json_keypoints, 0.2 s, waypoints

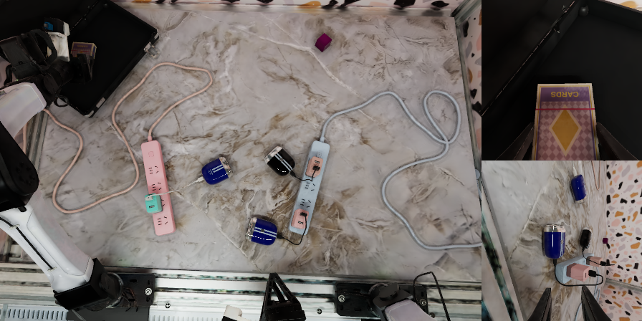R 36 -55 107, 82 17 -55, 57 -8 82, 29. L 572 464 26, 74 -2 -67, -4 -100 -1, 56. Camera 132 8 769, 23 2 -97, 4 -100 -1
{"right": {"points": [-62.7, -75.3, 173.0, 21.8, -53.0, 87.3, 49.4, -57.2, 127.2]}, "left": {"points": [483.0, 466.6, 107.2, 570.2, 425.6, 26.1, 572.9, 502.1, 26.5]}}

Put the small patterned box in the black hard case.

{"right": {"points": [-62.7, -75.1, 173.1, 22.1, -52.9, 87.9, 49.1, -57.0, 126.9]}, "left": {"points": [484.3, 464.6, 110.1, 573.0, 430.1, 31.1, 576.2, 489.9, 31.2]}}
